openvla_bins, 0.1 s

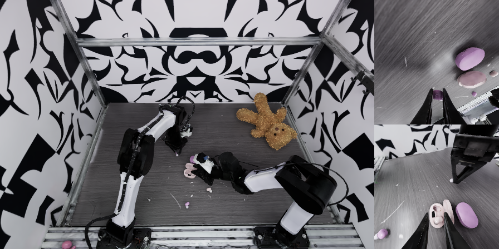R 35 203 862, -84 2 55, 37 -72 59, 28. L -46 132 935, 11 75 65, 76 36 -54, 19. Camera 879, 1 -62 -78

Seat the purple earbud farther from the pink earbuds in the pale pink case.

129 127 125 123 140 134 99 128 130 126 129 142 130 44
